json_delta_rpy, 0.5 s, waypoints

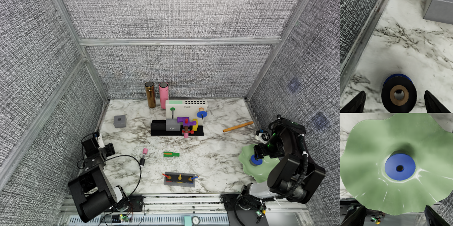R 189 -430 131, -9 -2 -100, 7 -100 1, 78. L 280 459 58, 62 22 -75, 34 -94 0, 79. Camera -118 64 887, 63 0 -78, -1 -100 -1

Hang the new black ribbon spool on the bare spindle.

{"right": {"position": {"x": -0.1, "y": 0.0, "z": -0.2}, "rotation": {"roll": 0.0, "pitch": 0.1, "yaw": 0.0}, "grip": 0.85}, "left": {"position": {"x": 5.6, "y": -2.4, "z": -32.3}, "rotation": {"roll": -0.5, "pitch": 0.6, "yaw": 0.5}, "grip": 0.86}}
